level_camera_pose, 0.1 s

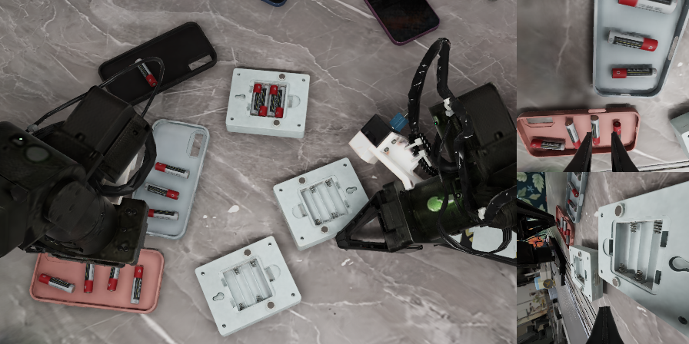R 79 669 172, -81 57 -15, 54 82 20, 0. L -181 673 168, 4 100 3, 99 -4 -15, 20. Camera 723, -3 94 35, 100 3 0
R520667293419557485554582520000 L455668292504600503599496485020

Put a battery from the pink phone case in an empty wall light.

R518663292416553487549583525000 L453672289503600499599497487021
